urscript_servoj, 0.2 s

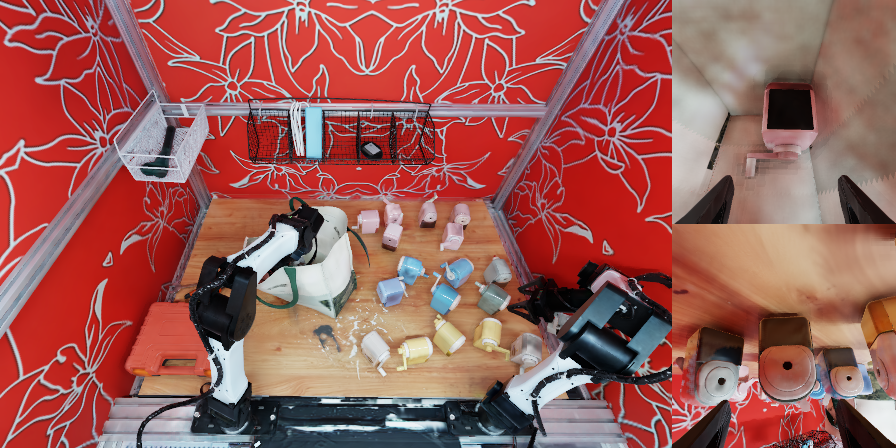R joints -47 101 68 -64 -39 84, 271 -440 96, 41 49 -77, -74 67 4, 75. L joints -21 109 86 -60 -35 101, 385 246 117, 29 50 -81, -87 50 0, 74. Camera -135 67 880, 65 0 -76, 0 -100 0
servoj([-0.8234, 1.7602, 1.1858, -1.1085, -0.6752, 1.4583]) # right
rq_move(47) # right
servoj([-0.3617, 1.9055, 1.4977, -1.0468, -0.6171, 1.7565]) # left
rq_move(50) # left

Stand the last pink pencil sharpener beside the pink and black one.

servoj([-0.8382, 1.7316, 1.2372, -1.1872, -0.6736, 1.4203]) # right
rq_move(44) # right
rq_move(48) # left
